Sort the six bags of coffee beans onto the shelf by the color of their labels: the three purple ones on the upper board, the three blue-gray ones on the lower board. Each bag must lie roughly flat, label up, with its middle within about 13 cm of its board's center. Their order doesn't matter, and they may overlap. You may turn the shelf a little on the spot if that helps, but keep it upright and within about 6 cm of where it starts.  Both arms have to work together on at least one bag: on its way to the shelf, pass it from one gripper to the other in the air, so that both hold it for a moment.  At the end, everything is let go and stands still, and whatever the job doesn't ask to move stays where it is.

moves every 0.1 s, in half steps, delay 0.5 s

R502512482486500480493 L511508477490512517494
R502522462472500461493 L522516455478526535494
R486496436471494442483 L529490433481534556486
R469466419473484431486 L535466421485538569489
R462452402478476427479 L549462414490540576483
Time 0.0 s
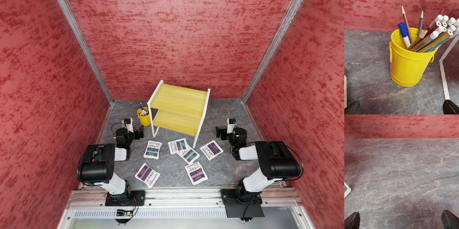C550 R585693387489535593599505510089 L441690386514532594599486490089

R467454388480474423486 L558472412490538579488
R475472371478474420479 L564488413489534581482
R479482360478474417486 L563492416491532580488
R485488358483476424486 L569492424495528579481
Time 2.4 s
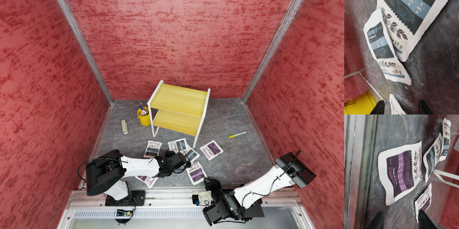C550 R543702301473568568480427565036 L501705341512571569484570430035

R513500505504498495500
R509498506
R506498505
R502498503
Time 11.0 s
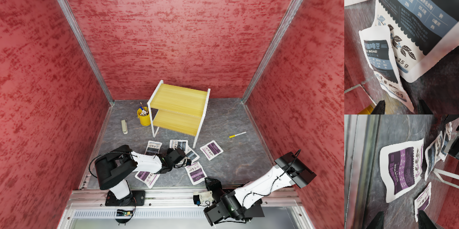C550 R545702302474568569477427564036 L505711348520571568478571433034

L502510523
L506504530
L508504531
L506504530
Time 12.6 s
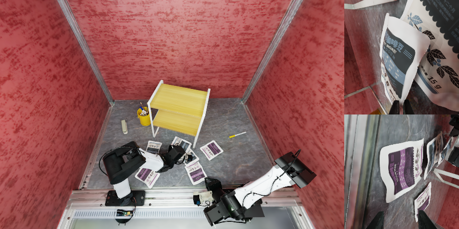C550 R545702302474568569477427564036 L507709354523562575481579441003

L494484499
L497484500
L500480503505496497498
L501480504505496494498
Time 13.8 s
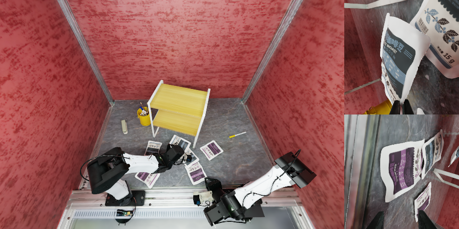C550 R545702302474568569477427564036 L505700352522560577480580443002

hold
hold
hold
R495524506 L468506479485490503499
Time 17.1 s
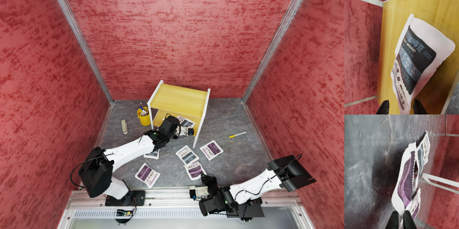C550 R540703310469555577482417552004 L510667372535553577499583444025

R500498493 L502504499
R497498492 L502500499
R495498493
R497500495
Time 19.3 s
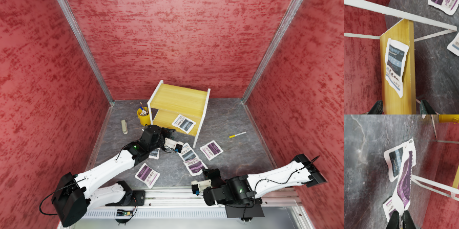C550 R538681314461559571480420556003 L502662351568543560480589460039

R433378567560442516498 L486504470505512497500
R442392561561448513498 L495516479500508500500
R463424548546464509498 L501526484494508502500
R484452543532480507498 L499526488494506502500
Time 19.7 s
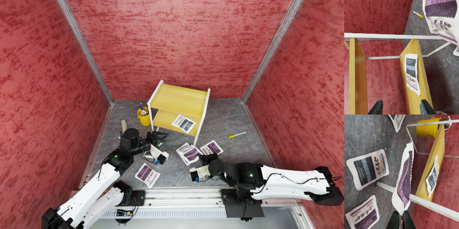C550 R532666326449553568474415546003 L494651339585526547479597485039

R490466524522488507498 L499526488494504502500
R489472513517492507498 L499526491494502502500
R488474504513492508498 L499520491
R491476504511494509498 L499510496
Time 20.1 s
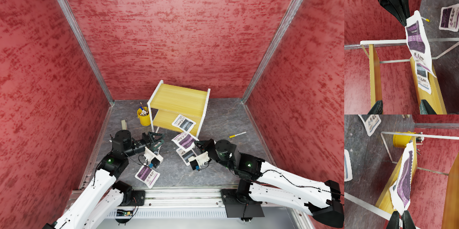C550 R527656338436538567469408524003 L492647336587521545481598491039

R492478503510494507498 L500502497
R492478503511496509498
R493480505509498509498
R496484505507500507498
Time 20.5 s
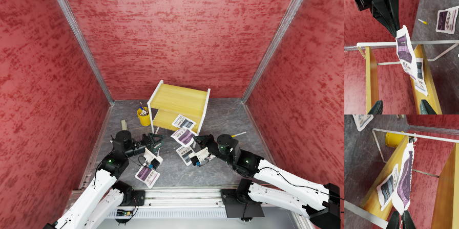C550 R526654341435536567468407518003 L492650335587523543480597489039

R500488503503500505498
R501494502
hold
hold
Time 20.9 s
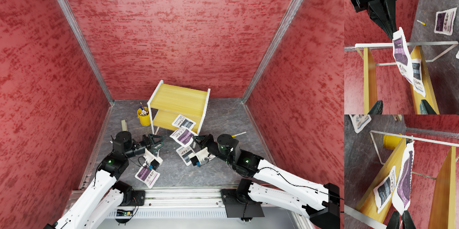C550 R525653341433533566469406515003 L492650335587523543480597489039

hold
hold
hold
hold
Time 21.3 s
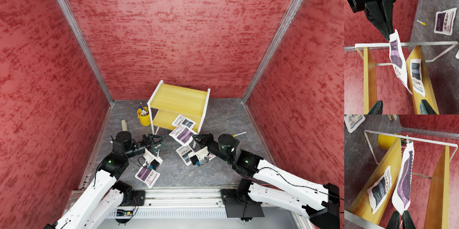C550 R525651341432530567471405513003 L492650335587523543480597489039

L512482514507500485500
L525464529513500474500
L537474542511500467500
L545482549507500465500
L548492547503498473500
L550492543502496479500
L546484534505496487500
L539484524507496493500
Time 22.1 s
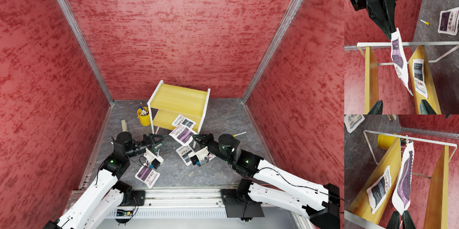C550 R525651341432530567471405513003 L495651337589516542486599491039

L522484514505498497460
L515484507503500498460
R500496503 L507482507500500497483
R497490502 L508494504
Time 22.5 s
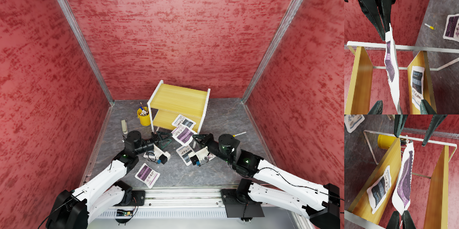C550 R525651341432530567471405513003 L504657343591513540492599486039

R497492502 L507496503
R497492502 L505498504
R498494501 L507498503
R498494501 L507498503
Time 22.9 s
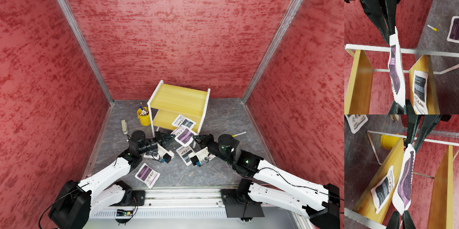C550 R526652341432532566471406516003 L506656344591511540494599486004

R498496501 L507502503
R497498500 L504504499
L505506497
R499500498 L505506497
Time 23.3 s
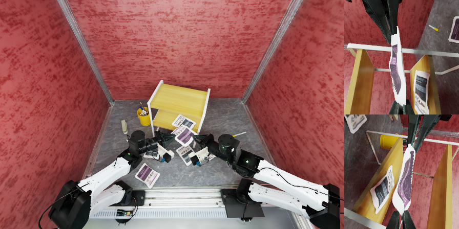C550 R526652341432531567472405515003 L506655344591510541495599486003

R500508497501498494532 L505506497
R504514495499498491532 L505506497
R512512486495498493521 L502506496
R521510481492500496500 L497492500
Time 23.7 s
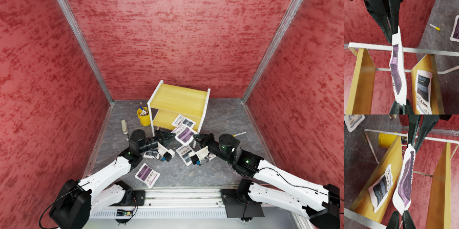C550 R526652342433530567472405515003 L506654345591510541495599486003

R535500470493500500500 L497488502
R546494465491502501500 L495486503504498495498
R545482466495502506500 L495486506504498495498
R539478475496504512500 L495488506
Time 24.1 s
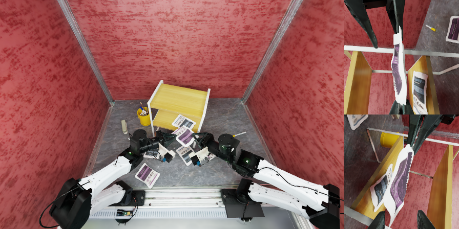C550 R526653341433533566467407513034 L507657344591514539491599486003

R524488485494504509500 L497488502
R511500492492502506500 L498490504
R504510495490502503500 L497494502
R502512496490502503500 L497496502
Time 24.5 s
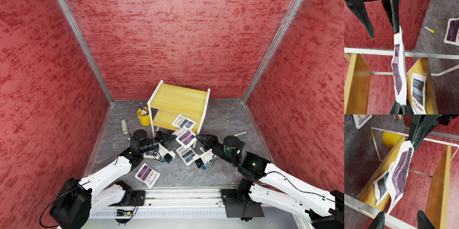C550 R532650337432531567467406511034 L507657344591514538491599486003

R503512498490502503500
R503510498490504503500
R503508498492504503500
R503504498492504503500
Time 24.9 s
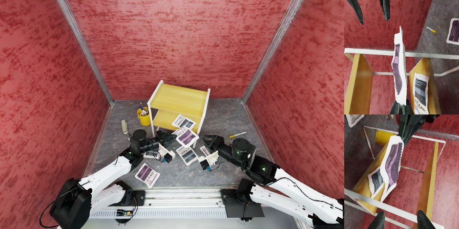C550 R534647335431527567471405508034 L507655344592512539493599487003

R504502502495504503500
hold
hold
hold
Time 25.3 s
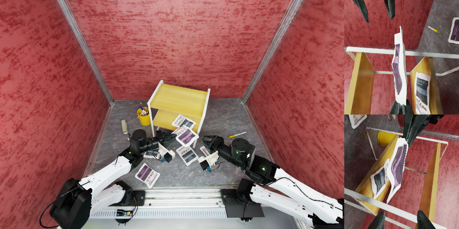C550 R534648335431529567470405511034 L507655344591511539493599487003

hold
R507498507500508503500 L487522492477506509498
R515498514498516504500 L476540483454512515498
R509516516485530506500 L458524483442510519498
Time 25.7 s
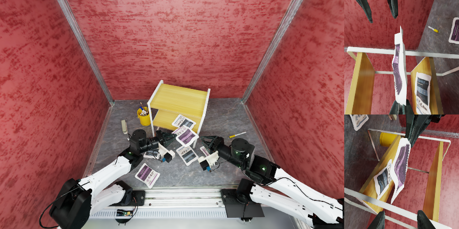C550 R534648335431530566472405514034 L507655344591511539493599487003

R500536517474540509500 L451494483441508520498
R472564505460550509500 L447464481444504518498
R458588503450560509500 L446458472444500518498
R452598498449566507500 L444462466441490520498
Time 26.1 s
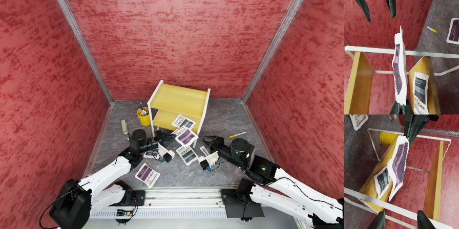C550 R535648335433530568473405515034 L505658344591517538490598480003

R457598498453570509500 L441464461437478525498
R469596498459572507500 L444436459451466528498
R475590496464572508500 L445412461462456532498
R484592494469574505500 L472386485493448525498
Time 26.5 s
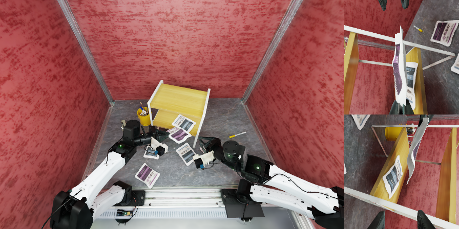C550 R527659335447545572479411540034 L495649346588533535485588455003

R493596493473576500500 L497372510517444517498
R505594494480578492500 L524396544538448515498
R515590494486580488500 L536408578552448515498
R524582495493580480500 L555442615561450513498
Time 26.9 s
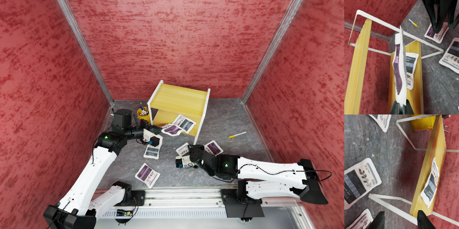C550 R519673334467560573492421561034 L488635344579545542485580442002

R531574495500580476500 L570462639564452511498
R534558496504570470500 L572496640556462509498
R538546495505560469500 L571522631543474509498
R530532498505540472500 L560524595528488502498
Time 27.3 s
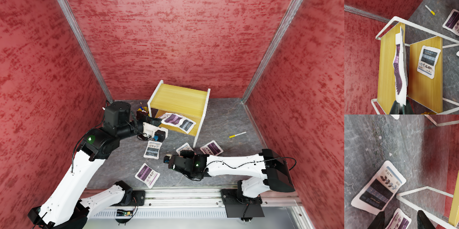C550 R513690334498571570519431570034 L494614344566539564489590457002

R518526502504526475500 L557522567515502497498
R523516501502514479500 L541512544509504496498
R527510500502506479500 L531508537508502497498
R535504497499502478500 L520518528501500502498
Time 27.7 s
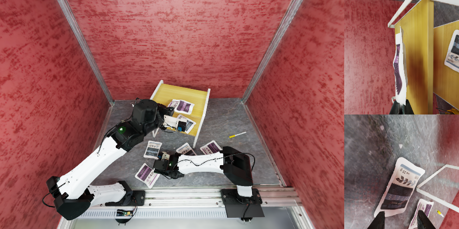C550 R511700334523572566536431563034 L506621362553533578485594471002

R533504498499500478500 L514530520497500507498
R532504500501500480500 L511512519499500506524
R529506499499500481500 L510490517500500503524
R526506499500500483500 L509488516501500502517
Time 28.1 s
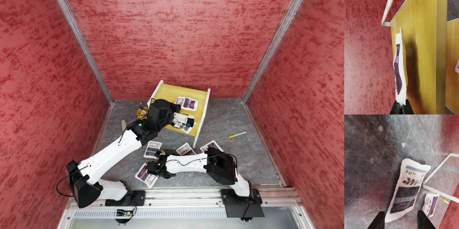C550 R509703335531570564541429558034 L512626371552530580486595474002

R520506501500498486500 L508484511
R513502501500498490500 L506488505
R508500501 L506490505
R506500501 L506490505
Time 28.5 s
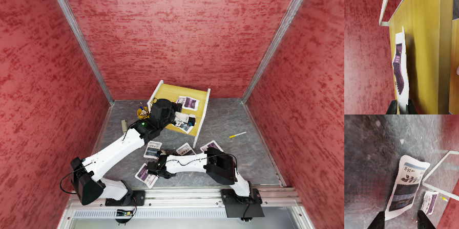C550 R511703334534570563539428558034 L513628373551531580485595472025

L506488505
L506490505
L505494504
hold
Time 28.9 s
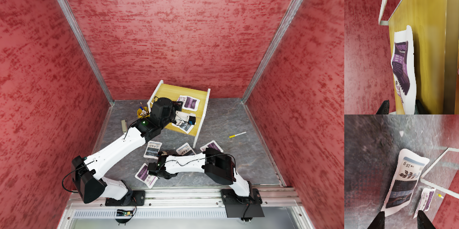C550 R513703334537568563536427558034 L513628374551531580485595473025

L501504502
hold
hold
hold
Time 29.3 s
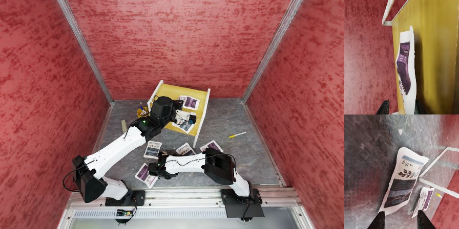C550 R513703334537567564535426558034 L514626374551530580486595474025

hold
R502520506 L473514472490494503500
R506540513501498502500 L447530447479486505500
R506544515 L418536409457476494500
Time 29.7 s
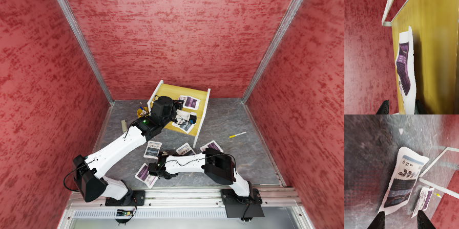C550 R513703334537567564534426558034 L514626374551530580485595474025

R500540517 L397536379437464484500
R491526519503500508500 L403542373423464474500
R489518515503500508500 L410552380415466470500
R492516513502500506500 L410564394414466468505
